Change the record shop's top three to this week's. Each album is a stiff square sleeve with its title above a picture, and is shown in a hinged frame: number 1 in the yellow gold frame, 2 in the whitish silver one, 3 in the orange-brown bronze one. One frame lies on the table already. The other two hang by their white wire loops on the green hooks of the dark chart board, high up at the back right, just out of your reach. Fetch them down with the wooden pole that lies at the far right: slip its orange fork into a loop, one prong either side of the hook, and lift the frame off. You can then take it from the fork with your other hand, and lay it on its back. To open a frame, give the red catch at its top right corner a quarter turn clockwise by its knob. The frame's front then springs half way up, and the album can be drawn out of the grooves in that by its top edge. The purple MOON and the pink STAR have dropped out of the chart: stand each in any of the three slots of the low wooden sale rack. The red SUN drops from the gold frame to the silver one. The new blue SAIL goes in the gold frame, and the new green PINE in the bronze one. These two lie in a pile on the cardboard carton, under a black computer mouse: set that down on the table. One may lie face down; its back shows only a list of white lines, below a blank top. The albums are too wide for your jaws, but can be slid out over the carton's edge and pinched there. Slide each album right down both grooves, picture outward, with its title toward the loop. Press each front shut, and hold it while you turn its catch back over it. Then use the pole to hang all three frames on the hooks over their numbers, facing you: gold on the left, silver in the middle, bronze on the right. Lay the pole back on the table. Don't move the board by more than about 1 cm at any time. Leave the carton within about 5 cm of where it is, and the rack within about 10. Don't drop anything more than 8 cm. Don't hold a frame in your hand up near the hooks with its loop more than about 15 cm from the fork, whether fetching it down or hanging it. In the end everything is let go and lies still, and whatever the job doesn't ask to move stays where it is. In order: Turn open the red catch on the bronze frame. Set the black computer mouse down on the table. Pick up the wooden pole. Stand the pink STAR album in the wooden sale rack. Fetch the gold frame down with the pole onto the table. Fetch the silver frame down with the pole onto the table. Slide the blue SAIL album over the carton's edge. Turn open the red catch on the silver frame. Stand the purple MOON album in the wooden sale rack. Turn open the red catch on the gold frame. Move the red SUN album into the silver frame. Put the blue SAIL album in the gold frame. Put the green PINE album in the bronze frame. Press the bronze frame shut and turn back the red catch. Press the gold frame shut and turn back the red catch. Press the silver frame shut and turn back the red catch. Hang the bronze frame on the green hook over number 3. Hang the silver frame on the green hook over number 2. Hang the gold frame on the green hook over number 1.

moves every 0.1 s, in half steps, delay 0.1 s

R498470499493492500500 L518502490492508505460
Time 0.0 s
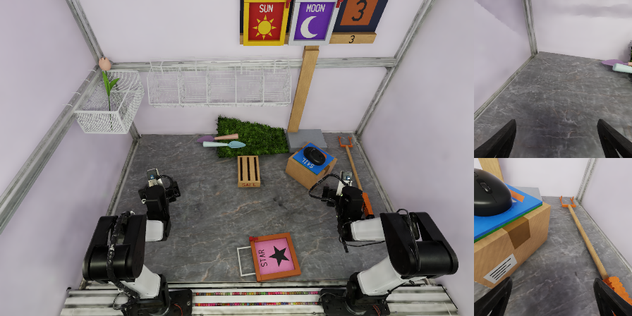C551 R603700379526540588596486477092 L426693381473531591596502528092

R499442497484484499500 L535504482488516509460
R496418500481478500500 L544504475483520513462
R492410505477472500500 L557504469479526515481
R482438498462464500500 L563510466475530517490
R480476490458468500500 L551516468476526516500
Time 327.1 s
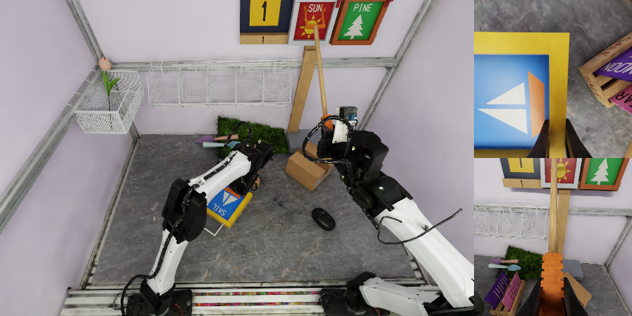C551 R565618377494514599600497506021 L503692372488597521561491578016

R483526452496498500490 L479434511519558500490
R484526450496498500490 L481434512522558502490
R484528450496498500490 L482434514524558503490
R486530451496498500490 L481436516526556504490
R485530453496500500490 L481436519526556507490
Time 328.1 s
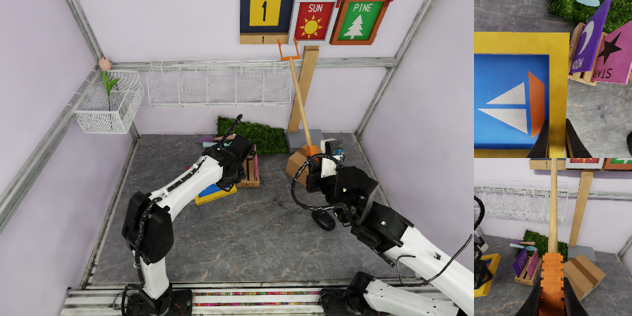C551 R554629358483520597598497518021 L495678376504590544596485523016

R490536456494502499490 L492436532537550516490
R490536456494502499490 L492436532539550517490
R492536455494502499490 L493436534541548518490
R492534455494502499490 L496432537542546519490
R491534457494502499490 L496432540544544520490
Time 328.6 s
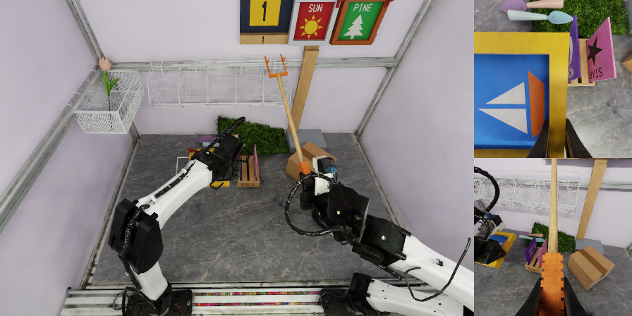C551 R548635348478523595597498523021 L492674379509583555600494493016

R493536458494504499490 L498432541546544521490
R492538460493504496490 L497432543547542522490
R495540459493504496490 L499428544549540523490
R495540459493504496490 L502426546551540524490
R495542459494504494490 L503424549551538524490
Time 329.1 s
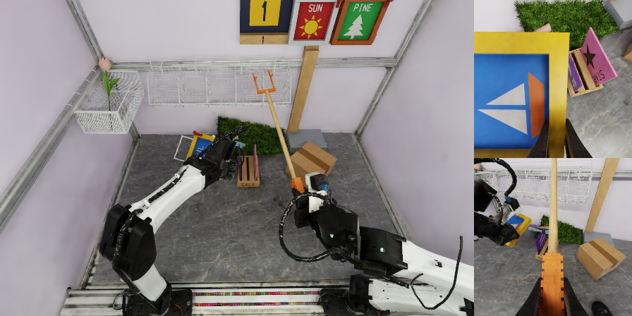C551 R542641339473527592596500528021 L490671385512574566594513468016

R494542461494504494490 L504422550551536527490
R493544463495504492490 L504422550551534527490
R493544463495504492490 L504420550553532528490
R493544463495504492490 L504422550553530528490
R502532478500506493490 L505420553554528531490
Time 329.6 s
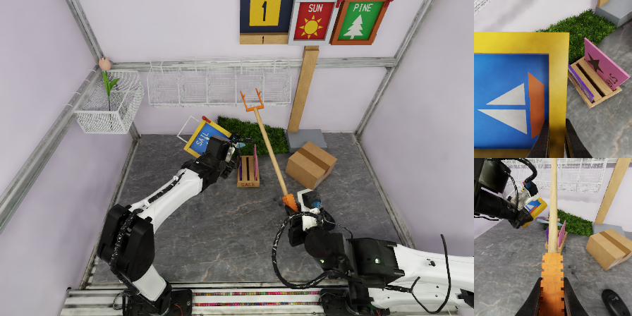C551 R537647329468531589594502533021 L489669391514563576581537454016

R512520491503510492490 L507418554555528532490
R520510503504510493490 L508422555555526532490
R518506504504510493490 L508430555553524533490
R517506503504508490490 L510438556552522534490
R517506503504506490490 L514444558551520536490
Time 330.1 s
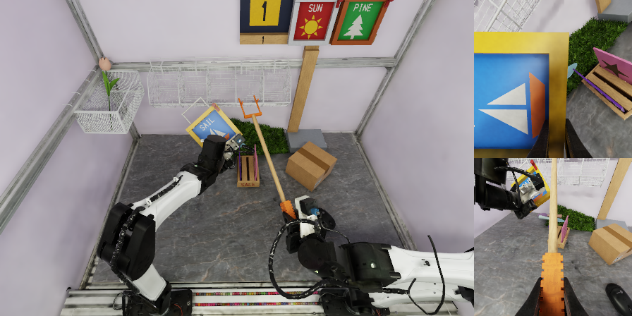C551 R536650327468533589595503532021 L489664399515548586562564454016

R512504503504506490490 L514448558550518538490
R508502503503504495490 L514444558551516539490
L515442556551514539490
L513438555552512537490
L519438552551510536490
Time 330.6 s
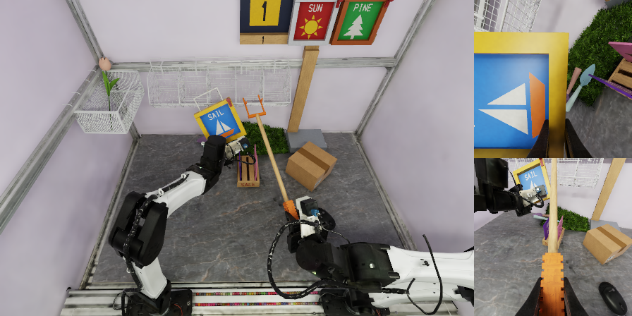C551 R538650327472532591596499529021 L490665408513535593537585463016

L525436551549506535490
L535428545547504531490
L546416543548504529490
L555404536547504522490
L561402526543506517490
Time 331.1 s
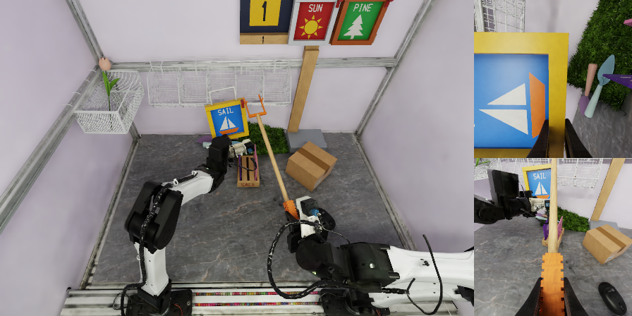C551 R538650327472532591596499529021 L492667417508523597511596476016

L554408519538506512490
L545416514534504507490
L539422513529502502490
L537428509526502500490
L538432507524504499490
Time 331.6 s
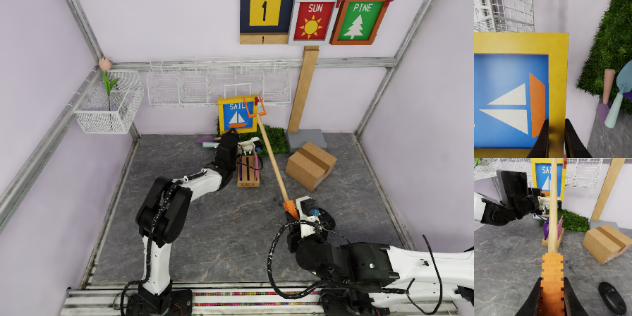C551 R538650327473532591596499529021 L499663420508514599499599486016

L537432504525504497490
L536434506524504496490
L537434504524504496490
L531434503520506494490
L525434501520506491490
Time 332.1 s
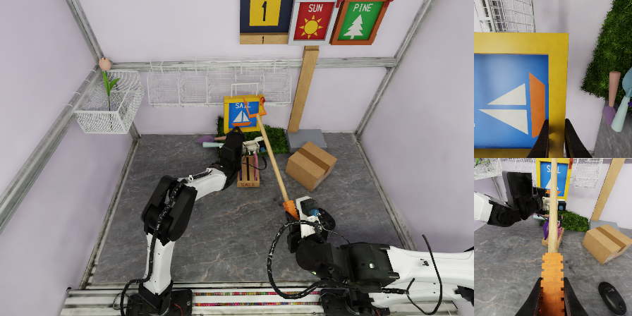C551 R538650327473532591596499529021 L502662421507511599494599489016

L521436501521506489490
L521438501519506488490
L521438501519504488490
L521440501519504488490
L519446500516504489490
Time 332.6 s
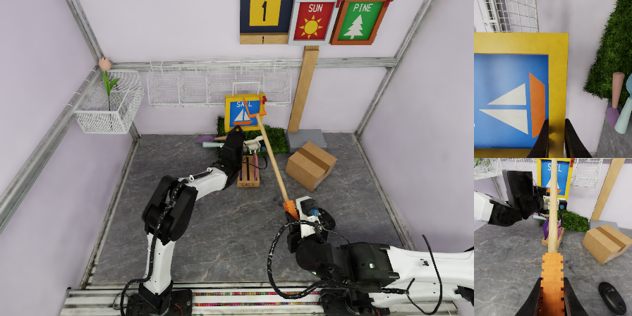C551 R538650327473532591596499529021 L503660421507508599494599492016

L513464498511504493490
L506484499507502497490
hold
hold
L500506500
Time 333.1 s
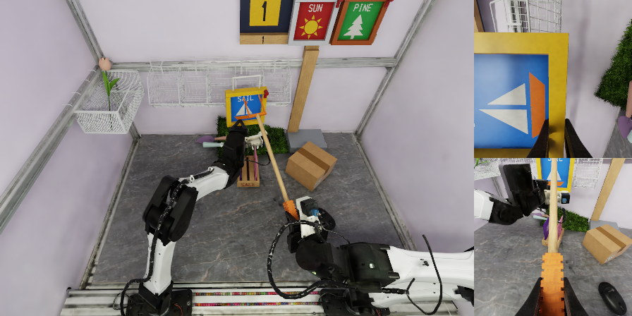C551 R538650327473532591596499529021 L505654422508501600498600499016

L500506500
L500506500
L500506500
L500506500
L500506500
L500506500
L500506500
R483492516499506497490 L500506500
R467482534500512493490 L500506500
R453474546500516493490 L500506500
R450464554499518497490 L500506500
